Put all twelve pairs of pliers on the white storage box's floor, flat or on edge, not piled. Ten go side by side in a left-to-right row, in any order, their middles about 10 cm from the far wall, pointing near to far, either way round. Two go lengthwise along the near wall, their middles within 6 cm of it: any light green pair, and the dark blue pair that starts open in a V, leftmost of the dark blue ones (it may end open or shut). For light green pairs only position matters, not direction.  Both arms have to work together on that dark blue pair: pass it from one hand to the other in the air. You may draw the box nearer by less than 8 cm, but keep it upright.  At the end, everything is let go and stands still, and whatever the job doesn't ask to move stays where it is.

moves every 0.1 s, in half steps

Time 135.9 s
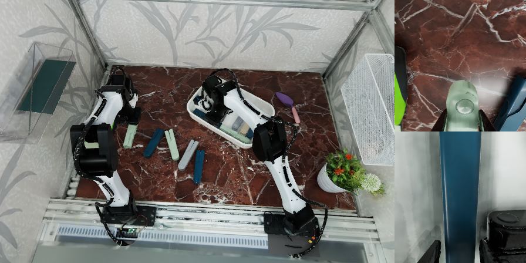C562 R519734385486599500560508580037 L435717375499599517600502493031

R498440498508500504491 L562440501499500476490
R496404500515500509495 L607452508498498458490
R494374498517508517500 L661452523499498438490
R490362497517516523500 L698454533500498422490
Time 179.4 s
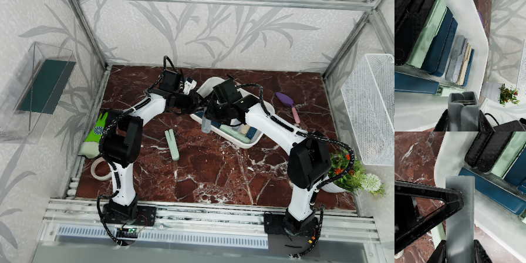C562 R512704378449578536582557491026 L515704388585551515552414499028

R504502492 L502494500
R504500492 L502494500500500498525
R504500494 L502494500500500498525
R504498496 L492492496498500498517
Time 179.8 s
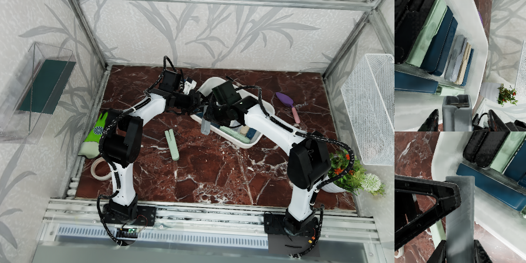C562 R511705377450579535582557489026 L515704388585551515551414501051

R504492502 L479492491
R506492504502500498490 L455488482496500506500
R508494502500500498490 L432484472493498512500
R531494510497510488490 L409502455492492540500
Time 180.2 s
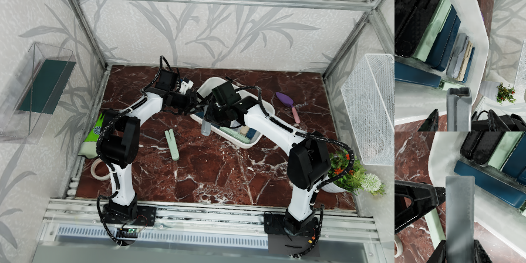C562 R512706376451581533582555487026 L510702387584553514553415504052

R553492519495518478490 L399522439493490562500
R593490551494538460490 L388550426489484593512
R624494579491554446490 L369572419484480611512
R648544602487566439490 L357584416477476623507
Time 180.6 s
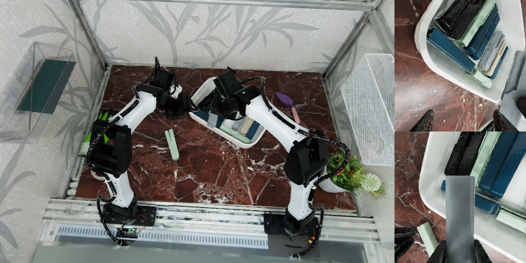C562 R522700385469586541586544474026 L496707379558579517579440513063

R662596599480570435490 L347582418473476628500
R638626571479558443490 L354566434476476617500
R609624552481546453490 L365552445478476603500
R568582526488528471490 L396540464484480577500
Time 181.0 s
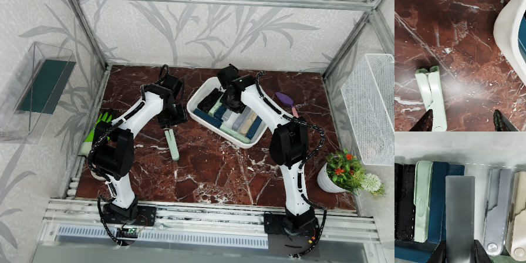C562 R540715397500593537583521448026 L483714371518597514595479524063

R539542518497516482490 L421534474487486557500
R523514509501508490490 L443524481490492539500
R516508507502506492490 L457514484491496526500
R514510505500504494490 L467512484491498521500
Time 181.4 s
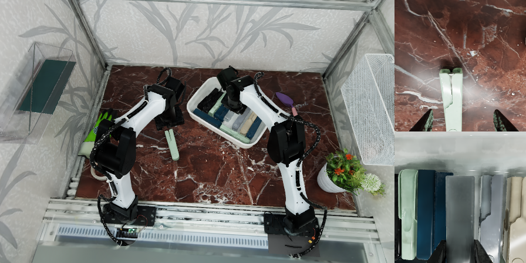C562 R544719399507593536581516444026 L476716370501599512595495530063

R512510505500504494490 L471512486491500519500
R512510505500504494490 L473512485491500519500
R510510505500504494490 L473512485491502519500
R508510504 L477512485493502514500
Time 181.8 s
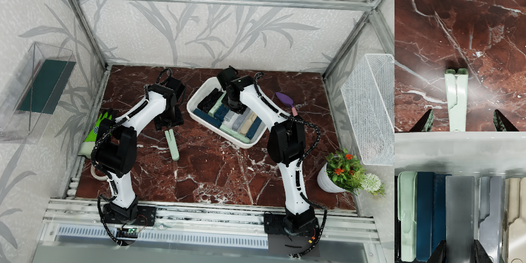C562 R545719399508593536581515443026 L474717369497599511595500531063

R506510504 L483508487495502510500
R504510502 L492504492496502506500
R502508500 L496504494
R502504498 L500504496
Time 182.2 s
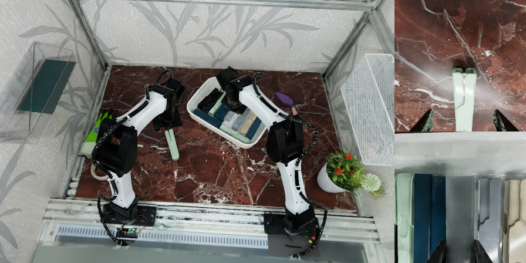C562 R545720399510593536581514442026 L473718368493599509595504531063

hold
hold
hold
R502506502
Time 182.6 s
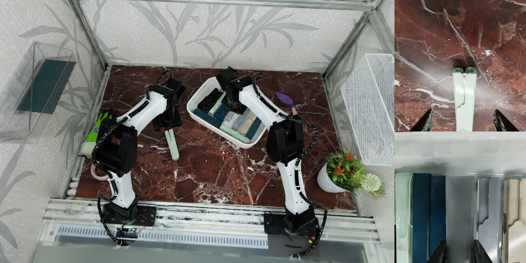C562 R545721399510593535581513442026 L473718368493599509595504530063

R504514504496500500490
R504532504494500498490
R504550506492500498490
R506558504490500499490
R504554504492500498490
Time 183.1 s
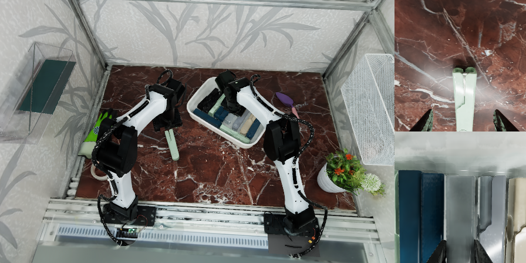C562 R546728399512594531581509441026 L473718368493599509595504530063

R502538504
R498524504498500502490
R498512504
R498512502
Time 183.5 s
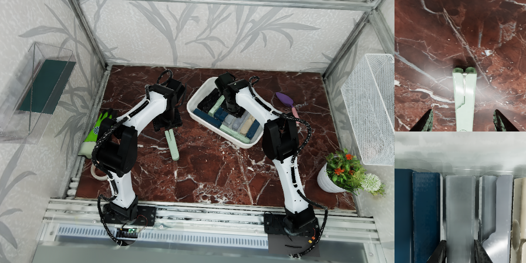C562 R546730399513594530580508441026 L473718368493599509595504530063

R500512502
R500510504
R506508500
R514506495
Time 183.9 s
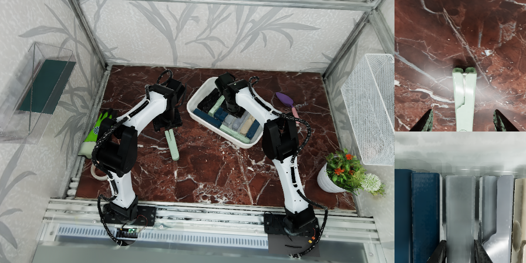C562 R546731400513594530580508441026 L473718368493599509595504530063

R517506489
R517502485
R515498485
R513498485
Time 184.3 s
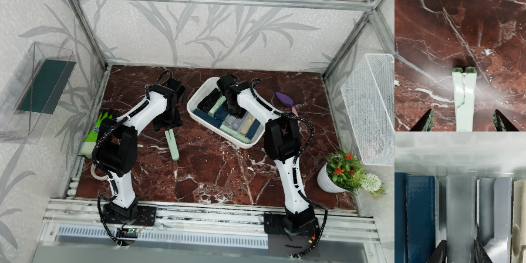C562 R547732400512594532580510440026 L473718368493599508595504530063

R511500485494498498490
R509500485494498498490
R502498492494498498490
R494500496494498498490
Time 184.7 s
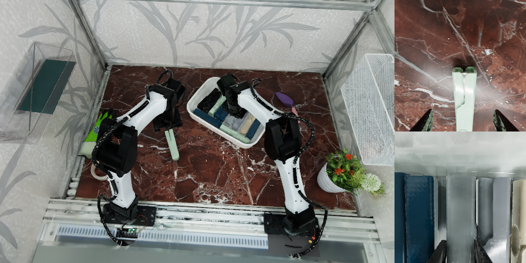C562 R548732399512594531580509440026 L473718368493599508595504530063

R488498503494498498490
R482500509
R484504503
R490508497496498500490
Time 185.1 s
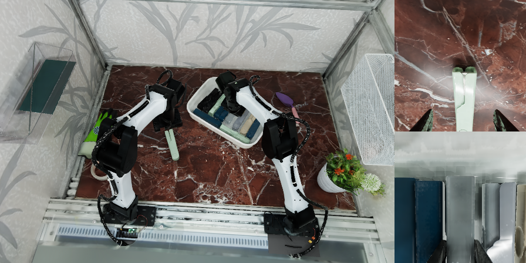C562 R547731401512594531580509440026 L473718368493599508595504530063

R496506494
R496504496
R494506496498498500514
R494506496498498500505
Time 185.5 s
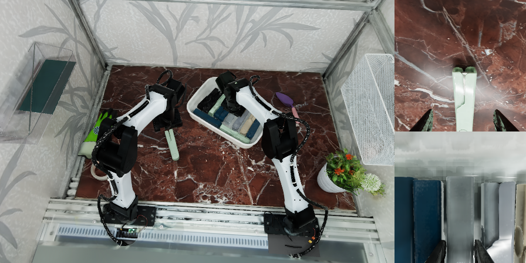C562 R547731401513595530580508440031 L473718368493599508595504530063

R496502496
R494496498500498502495
R496478496502498502500
R496458494504500504500
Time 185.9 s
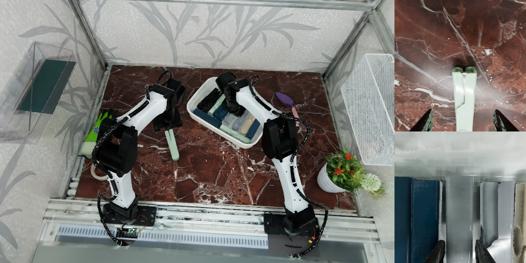C562 R547731401513595530580508440030 L473718368493599508595504530063

R496434494506500504500
R496408496508500506500
R500396502514498507500
R504394506519498509500
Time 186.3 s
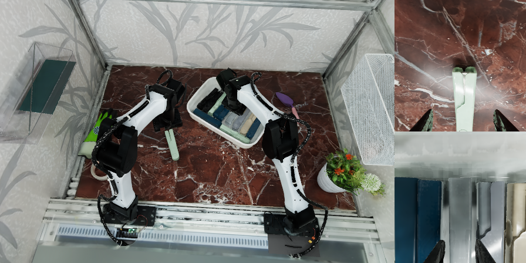C562 R547725401512594531580509440030 L473718368493599508595504530063

R518438497518498507470
R527488489514498503470
R525522485506498500489
R516526499506498500500
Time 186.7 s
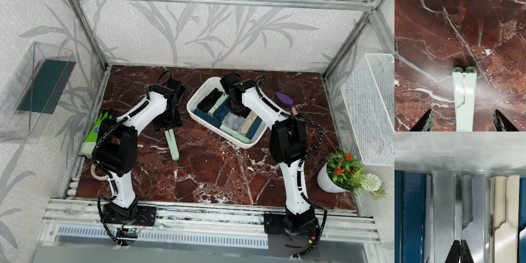C562 R550725396512594531580509441000 L473718368493599508595504530063

R507502512510498501500
R503488512510498501500
R503480510510498501500
R505478510508498502500
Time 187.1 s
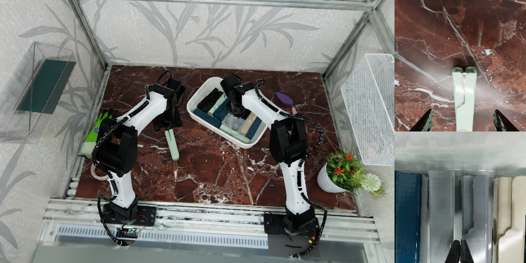C562 R550728396512594532580510441000 L473718368493599508595504530063

R504478508508498502500
R504476508508500502500
R504476506508500502500
R504476506506500502500
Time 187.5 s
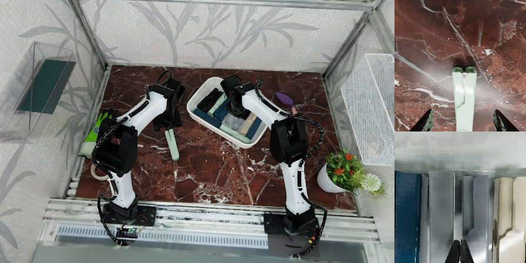C562 R550728396511594533581510442000 L473718368493599508595504530063

R504476506506500502500
R502482506
R500492502
R500502500
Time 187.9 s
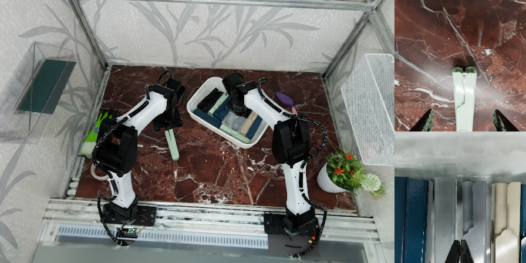C562 R551725397511593535580513442000 L473718368493599508595504530063

R500504498
R500504498
R500504498
R500504498
R500504498
R500504498
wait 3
R504506502496500500500
R508508504494500498500
R510508503494500500500
R510514507494500498500
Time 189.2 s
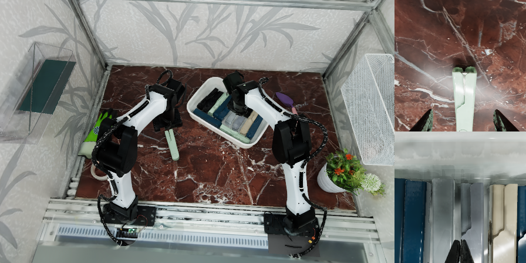C562 R552725397511593535581512442000 L473718368493599508595504530063

R508522508494500498500
R504526508494498498500
R500532506492498496500
R500538506492500496500
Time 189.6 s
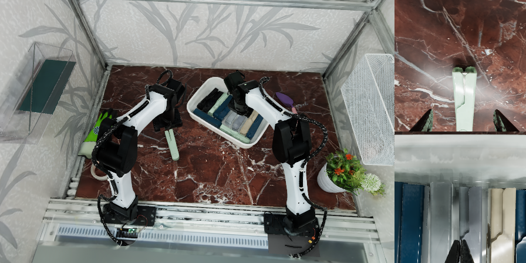C562 R553725398511593534581511442000 L473718368493599508595504530063

R500534506492500496500
R500528502494500496500
R500522502
R500520502
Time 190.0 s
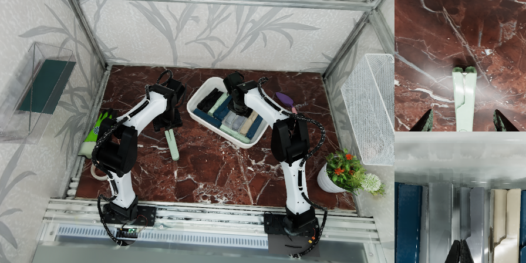C562 R553727398512593533581510442000 L473718368493599508595504530063

R496518504
R490520509
R486518509
R486514509
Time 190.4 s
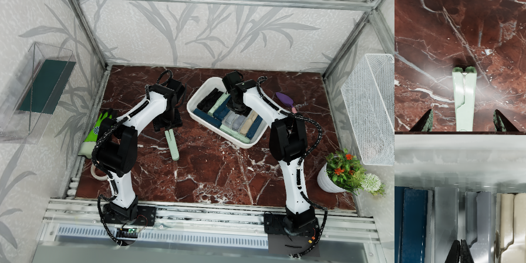C562 R552728401512593534581511442000 L473718368493599508595504530063

R492514502
R496514498
R498516494494502498500
R498516496
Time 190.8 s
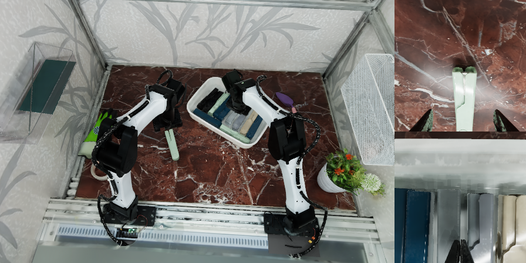C562 R552727401512593534581510442000 L473718368493599508595504530063

R496520494
R496526494
R496526492
R495528488
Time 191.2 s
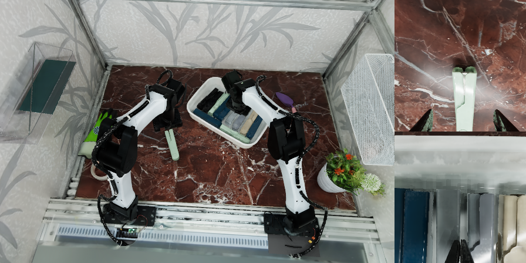C562 R552728401513594533581509442000 L473718368493599508595504530063

R497532484
R497530486
R495528488
R495528488494502502500
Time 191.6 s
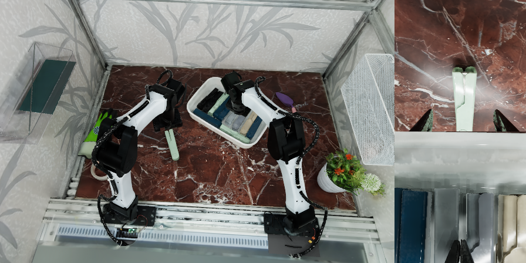C562 R552729401514593534581509442000 L473718368493599508595504530063

R495528488494502502500
R495528486494502502500
R495528486494502502500
R495528486494500502500
R495528486492500502500
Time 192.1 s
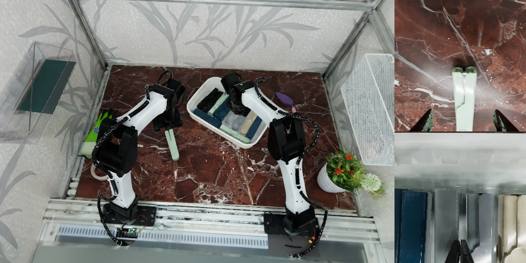C562 R552729401514593534581509442000 L473718368493599508595504530063

R495528486492500502500
R495528486492500502500
R497514488492500500500
R499500488494500500500
R498484496498500502500
R494468504502500502500
R483466513509500510540
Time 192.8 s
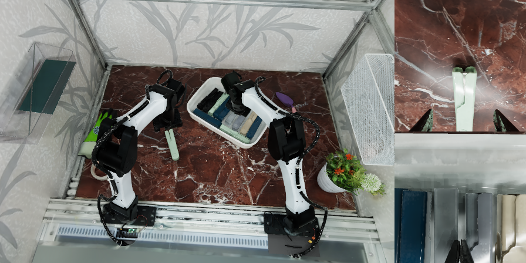C562 R552728401514593534581509442007 L473718368493599508595504530063

R471466520515500519540
R459470522517500527540
R449466523520498535540
R447456521522498539540
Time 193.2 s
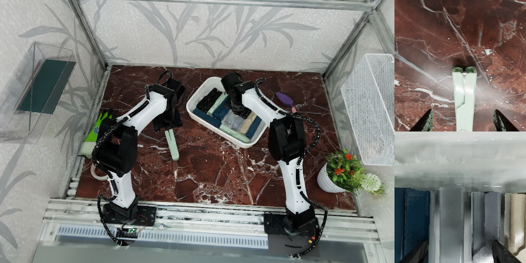C562 R550729402510593536580514442065 L473718368493599508595504530063

R441450523524498541530
R453456519520498533513
R461460514515500527505
R470464510511500519500
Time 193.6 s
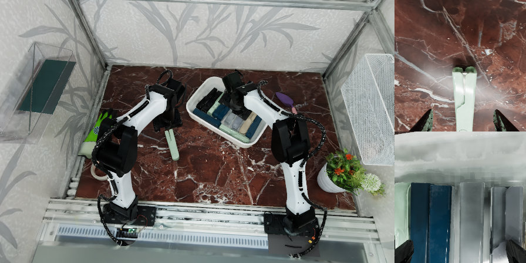C562 R545727404498590543577529443094 L473718368493599508595504530063

R476468505507498516500
R480468503507498512500
R480468503507498512500
R480468503507498512500
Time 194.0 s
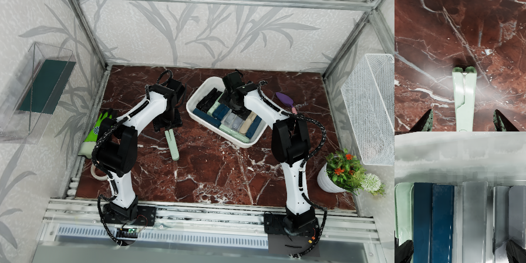C562 R544727404496590543577530443094 L473718368493599508595504530063

R482468503507498512500
R486470503507498510500
R490476505506500506500
R494484504
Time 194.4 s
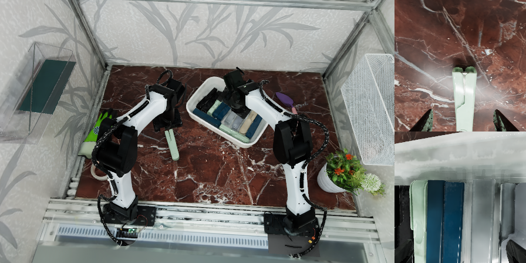C562 R542723404492589545575535445094 L473718368493599508595504530063

R498496502
hold
R502504500
R502504500
R502504500
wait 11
R496504502
R490504505498498500500
R486504507
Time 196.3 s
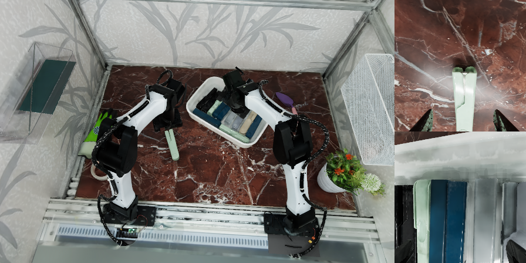C562 R541723404492588546575536445094 L473718368493599508595504530063

R488506507
R492512504
R496518502
R498520502
